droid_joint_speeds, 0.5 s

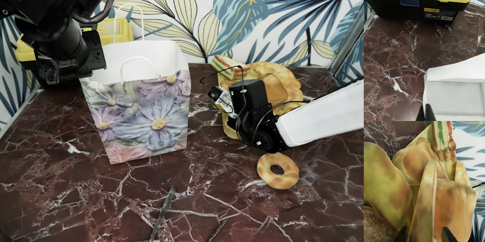R joints 31 106 46 24 37 -42, 423 -161 72, 86 -17 -48, 35 -48 80, 35. L joints -29 80 82 -65 -28 -43, 323 220 253, 58 22 -79, 36 -93 0, 2. Camera -36 11 511, 67 2 -74, 4 -100 1

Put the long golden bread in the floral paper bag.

[0.00, 0.00, 0.00, 0.00, 0.00, 0.00, 0.63, 0.00, 0.00, 0.00, 0.00, 0.00, 0.00, 1.00]
